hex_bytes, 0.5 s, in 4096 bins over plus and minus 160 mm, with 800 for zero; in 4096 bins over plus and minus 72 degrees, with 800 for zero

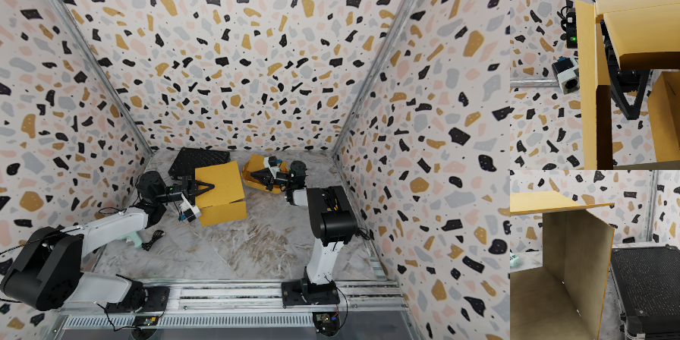R 5 588 466, -98 0 19, 19 1 98, 0. L -152 538 365, 97 1 22, -1 100 -2, 2. Camera 791, 1 77 64, 100 -2 0

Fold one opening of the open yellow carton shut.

8398D9B728107FC80BFFF800800800800800800FFF
